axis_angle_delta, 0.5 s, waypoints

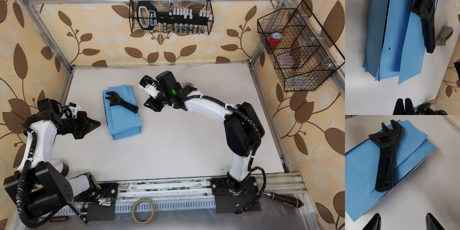R 361 56 164, 38 65 -66, 86 -51 -1, 48. L 251 275 160, 40 -60 -69, 35 -60 72, 0. Camera -140 -21 875, 51 -3 -86, -5 -100 1

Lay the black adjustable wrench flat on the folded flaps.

right position: -0.5 -0.3 1.5; rotation: 0.35 -0.53 0.77 2.3; gripper: 4.8
left position: 2.1 0.2 3.8; rotation: 0.05 -0.98 -0.17 10.9
